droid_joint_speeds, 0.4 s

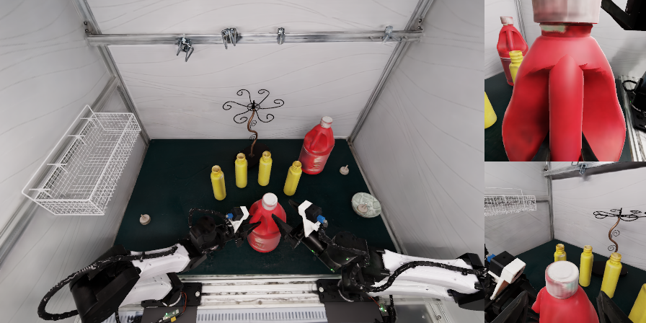R joints 79 38 30 9 39 0, 158 -64 308, 77 63 1, 63 -77 -1, 69. L joints -49 68 14 51 20 1, 183 11 189, 36 -93 -5, -93 -36 0, 21. Camera -134 61 880, 64 -1 -76, -2 -100 0

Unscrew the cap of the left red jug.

[-0.31, 0.36, 0.00, 0.36, -0.30, -0.01, 0.28, 0.00, 0.00, 0.00, -0.04, -0.01, 0.02, 0.51]
